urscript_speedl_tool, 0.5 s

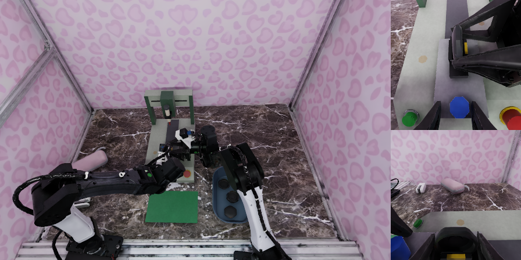R -137 788 530, -100 6 1, 2 2 100, 48. L -148 802 448, 0 66 75, 100 4 -4, 39. Camera 898, -3 78 62, 100 3 0

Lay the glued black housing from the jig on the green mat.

speedl(in_tool([0.083, 0.005, -0.004, 0.00, 0.00, 0.01]), a=5) # right
rq_move(151) # right
speedl(in_tool([0.008, -0.001, -0.017, -0.02, -0.01, 0.04]), a=5) # left
rq_move(147) # left
